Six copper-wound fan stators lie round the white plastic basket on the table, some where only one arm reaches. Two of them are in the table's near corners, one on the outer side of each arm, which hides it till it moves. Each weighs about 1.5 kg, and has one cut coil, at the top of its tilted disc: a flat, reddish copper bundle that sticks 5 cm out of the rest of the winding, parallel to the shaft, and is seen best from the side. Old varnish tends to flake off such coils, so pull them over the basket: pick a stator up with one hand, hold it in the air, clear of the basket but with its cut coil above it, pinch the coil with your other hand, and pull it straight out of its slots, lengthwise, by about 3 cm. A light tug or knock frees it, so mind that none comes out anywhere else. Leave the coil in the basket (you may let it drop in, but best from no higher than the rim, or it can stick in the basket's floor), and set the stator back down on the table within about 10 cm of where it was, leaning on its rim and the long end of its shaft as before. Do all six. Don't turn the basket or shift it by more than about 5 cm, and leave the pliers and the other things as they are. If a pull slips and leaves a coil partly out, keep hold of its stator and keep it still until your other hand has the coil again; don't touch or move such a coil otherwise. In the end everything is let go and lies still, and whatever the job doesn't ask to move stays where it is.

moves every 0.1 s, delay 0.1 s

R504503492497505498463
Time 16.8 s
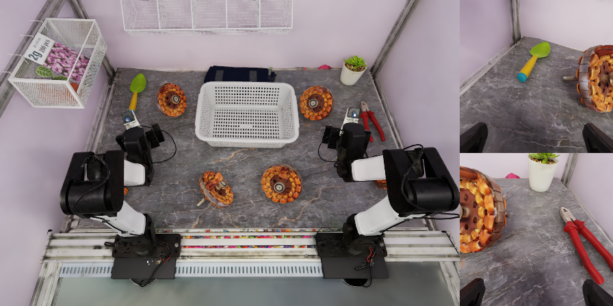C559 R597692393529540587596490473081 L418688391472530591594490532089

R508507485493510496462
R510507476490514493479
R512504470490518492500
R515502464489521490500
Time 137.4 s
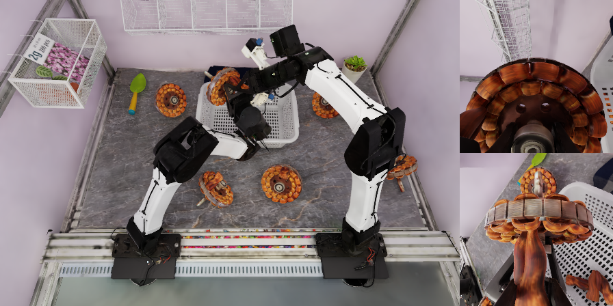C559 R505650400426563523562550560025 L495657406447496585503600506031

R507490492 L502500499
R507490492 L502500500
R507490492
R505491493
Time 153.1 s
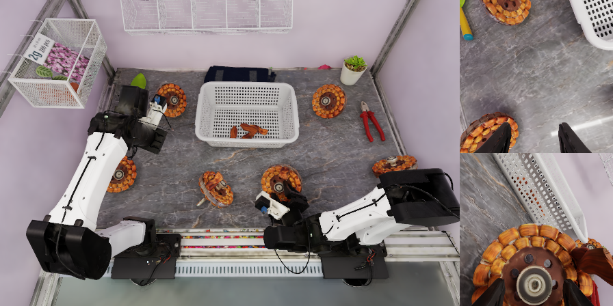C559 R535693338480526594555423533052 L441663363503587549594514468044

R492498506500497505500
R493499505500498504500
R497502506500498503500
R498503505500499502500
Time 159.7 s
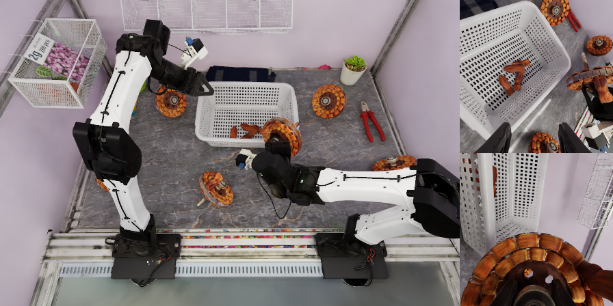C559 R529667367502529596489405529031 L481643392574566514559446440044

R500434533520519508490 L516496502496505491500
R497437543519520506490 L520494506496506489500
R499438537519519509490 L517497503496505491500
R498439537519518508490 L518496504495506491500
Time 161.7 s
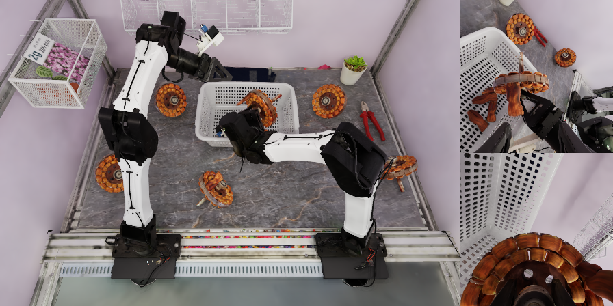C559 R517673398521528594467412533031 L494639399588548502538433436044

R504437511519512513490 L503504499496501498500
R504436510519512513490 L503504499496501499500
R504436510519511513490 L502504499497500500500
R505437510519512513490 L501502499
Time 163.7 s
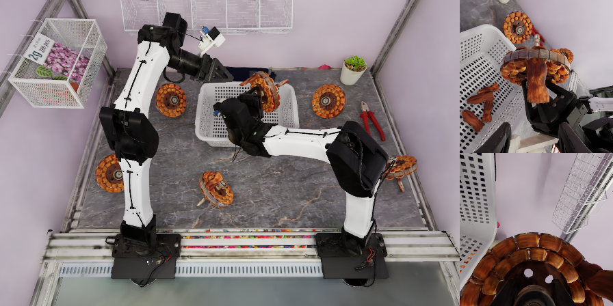C559 R518656401530513594482403519031 L495640399588547500537430438044

R496507500498497498490 L499502501
R498506500498498498490 L499502501
R499504500 L500502501
R501504500 L500502501
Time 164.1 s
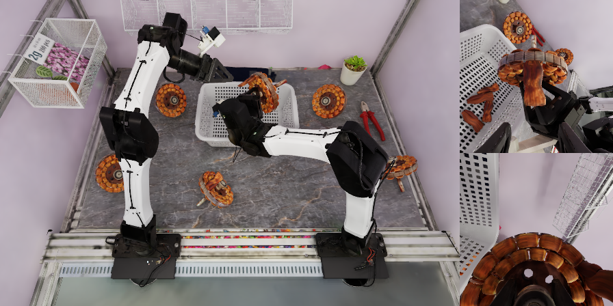C559 R518657401528514595481404520031 L495640399588547500537430438044

R501503500 L499502501
R501502500 L499502501
R501502500 L500502501
R501502500
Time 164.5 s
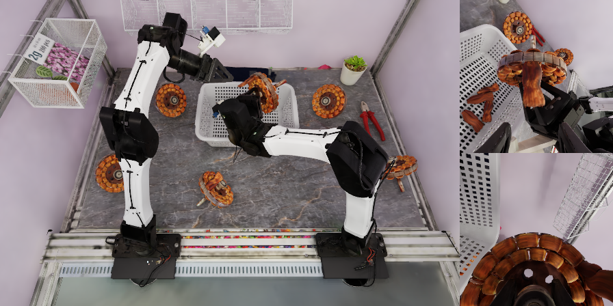C559 R517657401528515595481404520031 L495640399588547500537430438044

R501502500
R501502500
R501502500
R501502500
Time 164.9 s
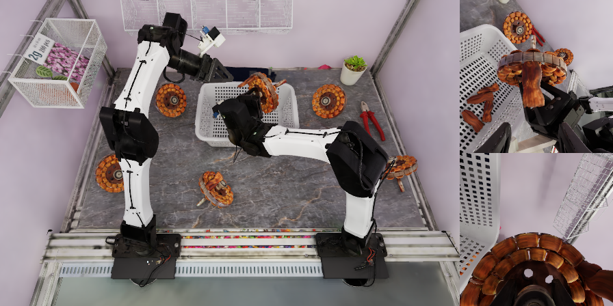C559 R517657401528515595480404521031 L496640399588547500536430438044

R501502500
hold
R500502499 L507506501498501499500
R500502499 L514510501497501499500
L522515502496501499500
R501502500 L527520502495501498500
R501502500 L526519503496500498500
R501502500 L524516504497499499500
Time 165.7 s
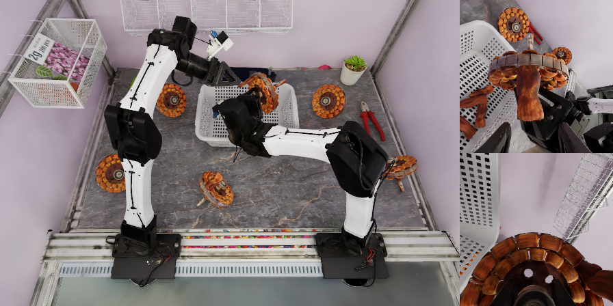C559 R517657401528515595480404521031 L504646398589546495535427441044

L519509505
L516505505
L511505504
L508505503
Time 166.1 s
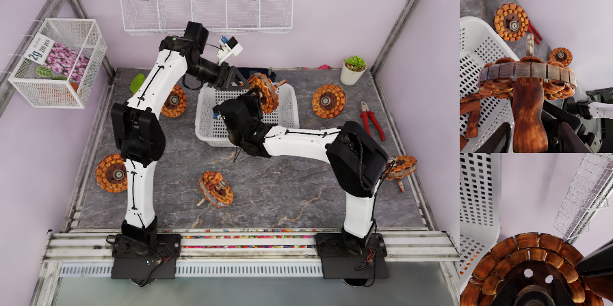C559 R518657401528515595480404521031 L508648398589546495535427442044

L504502502
L502500501
hold
hold
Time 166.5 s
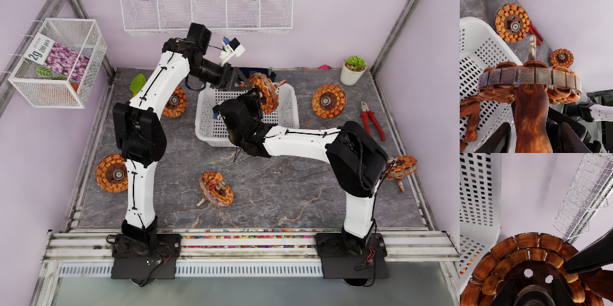C559 R518657401528515595480404521031 L509649399589546496535427442044

hold
L500499499501500499493
L500499499501500499493
L500496499
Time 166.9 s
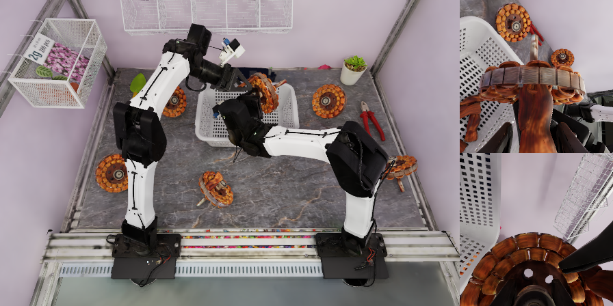C559 R518657401528515595480404521031 L509650399589546496536426443037

L500493499
L500493499
L500495499
L500497499500501500481
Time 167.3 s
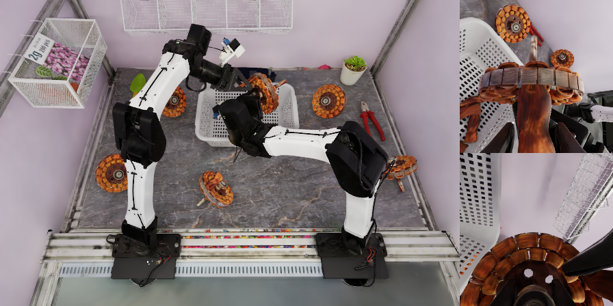C559 R518657401528515595480404521031 L509649399589545497535427441037

L500500500500501500481
L500500500499501500490
L500500500499501500494
L500501500499501500494
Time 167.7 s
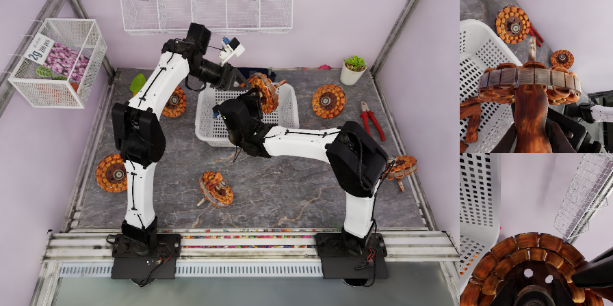C559 R517657401528514595481404520031 L509648399589546497536428441026

L501502500499501499494
L500502499499501499504
L498502498
R501502500 L494503496
R501502500 L490503493
L488503490
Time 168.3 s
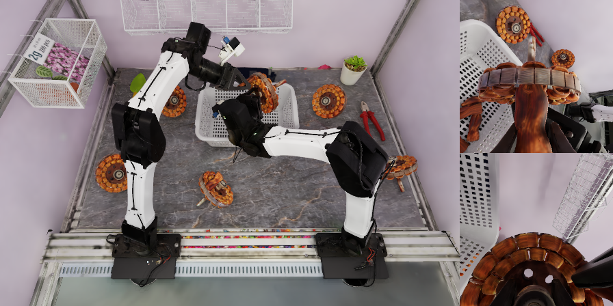C559 R517657401528514595481404520031 L509648399589546497535428440026

L486502489
L486501488
R501498501 L488499490
L489497491
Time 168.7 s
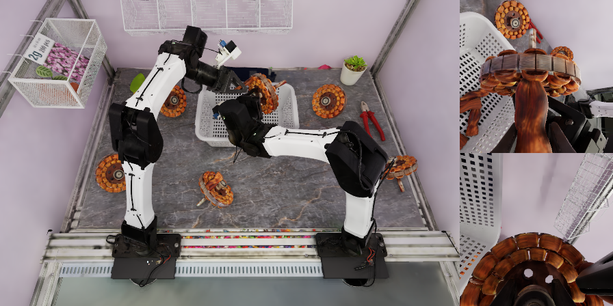C559 R518658401528515595480404521031 L506650397589546495535426442026

R499498499 L489496492
R499498499 L488497492
R499499499 L490497493
L493497494
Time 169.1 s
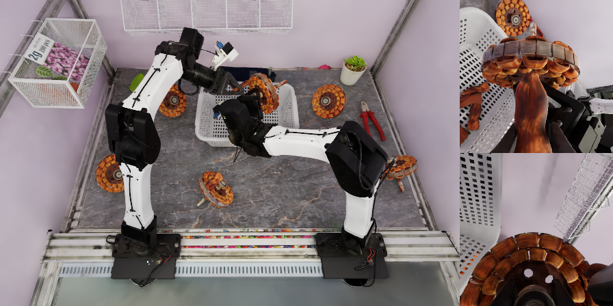C559 R518658401528515595480404521031 L504650395589546495535427442026

L496497495
L496497496
L496497496
L497496496
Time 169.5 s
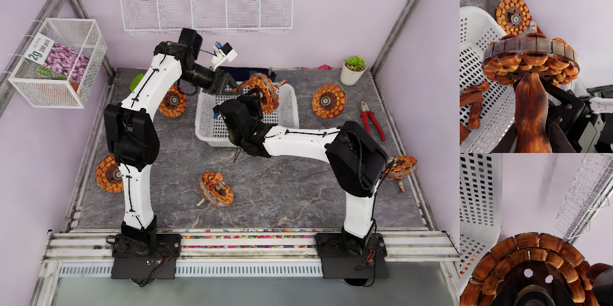C559 R518658401528515595480404521031 L503650395589546495535427442026

L497496497
L498497499
hold
hold
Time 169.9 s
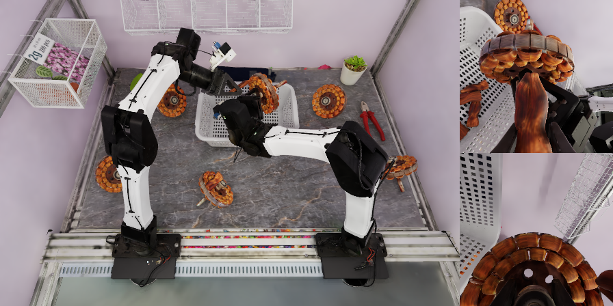C559 R518658401528515595480404521031 L502648394589545495534427441026

hold
hold
hold
L492495502
L483489503
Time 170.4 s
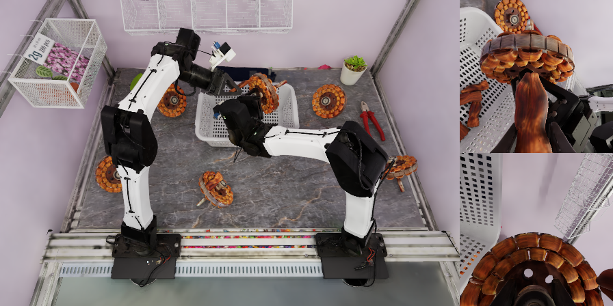C559 R518658401528515595480404521031 L501648394589545496534427441026

R502499495501500502490 L477484504
R505500490501500503490 L477484504
R511502481501499505490 L487498501496501500500
R515501472501498506490 L495510498493502501500
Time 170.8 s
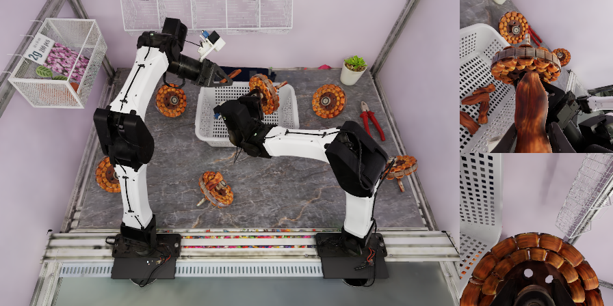C559 R519660400529515595480404522031 L494639396590544500534430437026

R517493462502497510490 L500515498492501502500
R516483457504496514490 L502513500494501501500
R512480466504497513490 L503511501495501501500
R512485464504497513490 L504516504497501501500
